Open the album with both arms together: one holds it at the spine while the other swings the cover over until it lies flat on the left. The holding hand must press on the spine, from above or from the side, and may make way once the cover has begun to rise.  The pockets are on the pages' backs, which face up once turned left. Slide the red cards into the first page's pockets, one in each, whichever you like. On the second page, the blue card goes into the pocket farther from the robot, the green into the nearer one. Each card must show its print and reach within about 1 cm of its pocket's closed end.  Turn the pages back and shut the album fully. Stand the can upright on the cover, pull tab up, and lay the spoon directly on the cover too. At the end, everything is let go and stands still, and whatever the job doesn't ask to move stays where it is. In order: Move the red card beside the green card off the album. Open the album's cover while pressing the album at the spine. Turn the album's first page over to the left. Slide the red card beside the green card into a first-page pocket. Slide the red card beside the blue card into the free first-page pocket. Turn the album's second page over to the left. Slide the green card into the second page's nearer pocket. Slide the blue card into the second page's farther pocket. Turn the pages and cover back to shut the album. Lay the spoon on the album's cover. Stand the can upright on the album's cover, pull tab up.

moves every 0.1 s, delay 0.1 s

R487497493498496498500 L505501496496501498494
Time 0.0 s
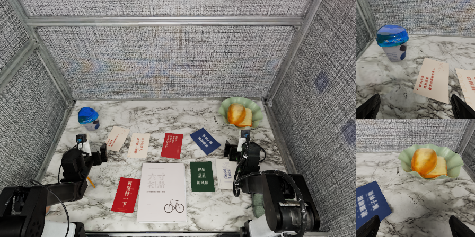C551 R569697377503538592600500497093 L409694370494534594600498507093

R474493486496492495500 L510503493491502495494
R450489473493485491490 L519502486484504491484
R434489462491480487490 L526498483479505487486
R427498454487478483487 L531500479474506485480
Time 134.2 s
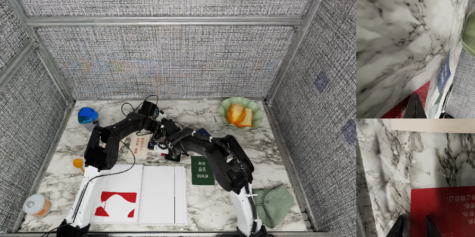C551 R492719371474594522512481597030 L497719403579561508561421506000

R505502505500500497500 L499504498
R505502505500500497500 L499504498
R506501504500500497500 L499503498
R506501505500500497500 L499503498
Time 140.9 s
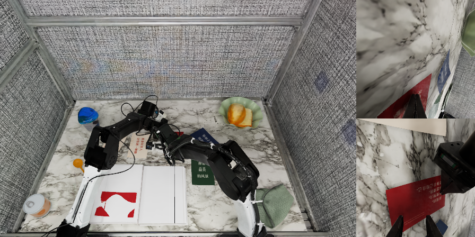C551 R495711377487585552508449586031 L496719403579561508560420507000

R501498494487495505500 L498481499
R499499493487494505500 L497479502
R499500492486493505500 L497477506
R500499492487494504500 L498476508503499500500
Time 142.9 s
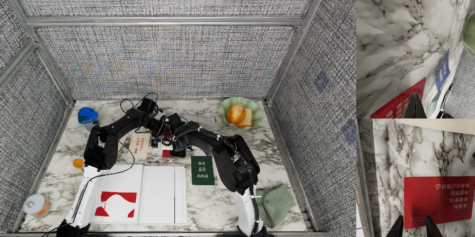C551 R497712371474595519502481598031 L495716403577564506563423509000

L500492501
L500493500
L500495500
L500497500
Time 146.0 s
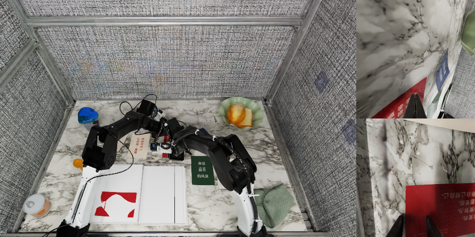C551 R495719371473594520502480598031 L495717403578562508561421507000

R502503498 L501516498498500502500
R502503498 L501510499
R502503497 L499509498
R502503498 L499509498
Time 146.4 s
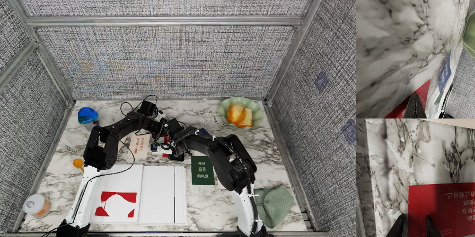C551 R495719371473594520503480598031 L496719403578562508561421507000

R502503498 L498509498
R502503497 L499509498
R502503497 L499508497
R502503497 L499508497
R502503497 L499508497
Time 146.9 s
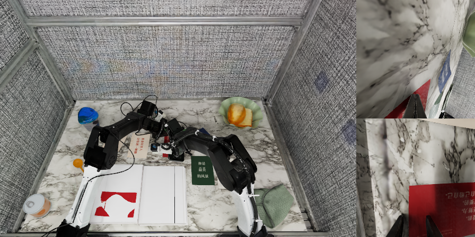C551 R495719371473594520503480598031 L496719403578562508561421507000

R502503497 L499508497
R502503497 L498507497
R502503497 L498507497
R502503497 L498507497
R502503497 L498507497
R502503497 L498507497
R502503497 L499507497
R502502499 L498509497
R502502501 L498510497
R502502502 L499510497
R502502503 L498510497
R501502504 L498510497
R501502504 L498510497497500502500
R500502505 L498510496497500502500
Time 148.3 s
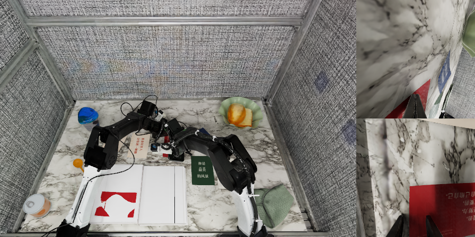C551 R495719371473594520503480598031 L496719403579561508561421507000

R501502506 L498510496497500502500
R501502507 L498510496497499502500
R501502507 L498510496498499502500
R502502507 L498510496497499502500
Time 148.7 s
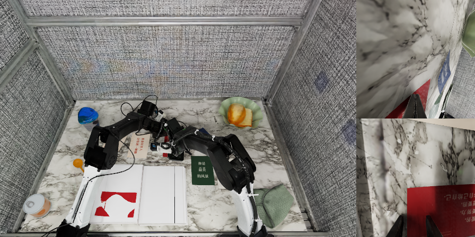C551 R495719372473594520503480598031 L496719403579561508561421506000

R502502507 L497510496497499502500
R503502506 L497510496497499502500
R503501506 L497510496497500503500
R503501506 L497510496497500503500
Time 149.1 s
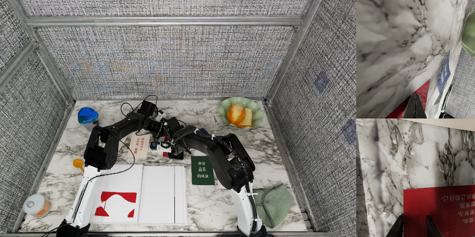C551 R494719373473594520503480598031 L496719404579561508560420506000

R503501507 L497510496497500503500
R503501508 L497510496497499502500
R503500508 L497510496497499502500
R503500509 L497510496497499503500
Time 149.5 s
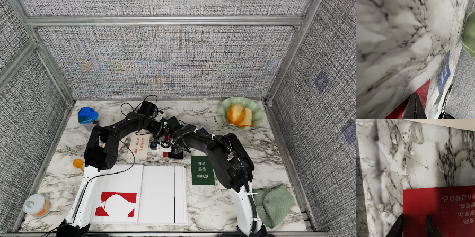C551 R494719373473594519503481598031 L496719404579561508560420506000

R503499509 L497510495497500503500
R503498510 L497510496497500503500
R503498510 L497510496497500503500
R503497511 L497510496497500503500
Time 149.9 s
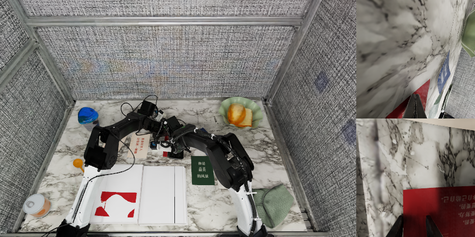C551 R494719373473595518503482598031 L496719404579561508560420506000

R502497511 L497510495498500503500
R502496511 L497510496498499502500
R502495511 L497510495497499503500
R502494512 L496510495497499503500
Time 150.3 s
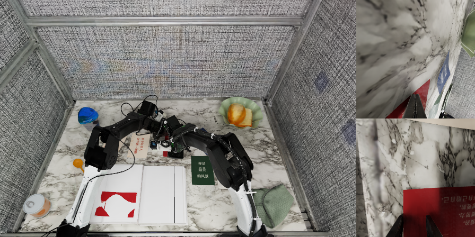C551 R495719373474595517502483598031 L496719404579560508560420506000

R502493512 L496510494497499503500
R502490513506500500500 L496510494497499503500
R502488514509500500500 L496509494497499503500
R502485514513500500500 L495509494496499504500
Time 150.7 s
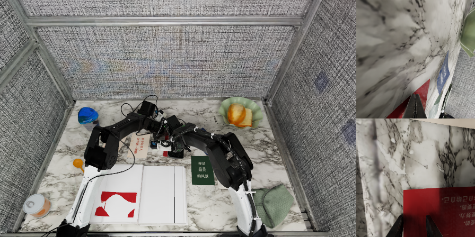C551 R495719373474595517502483598031 L497719404580560509559420506000

R502483515516500500500 L495509494496499504500
R502480516520500499500 L495509494496499504500
R502477518522500499500 L495508495497499504500
R502474519522501498500 L495508495497499504500
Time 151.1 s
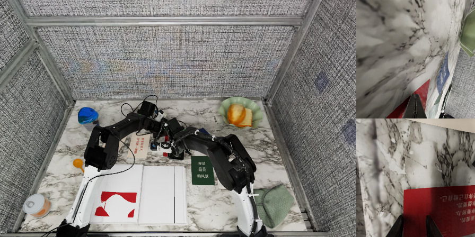C551 R495719373473593526502474597031 L497719404580559509559420505000

R502472520522502497500 L495507495497499504500
R502471521520503497500 L495507495497499504500
R502469522521503496500 L496507494497499504500
R502466523522504495500 L495507495497499504500
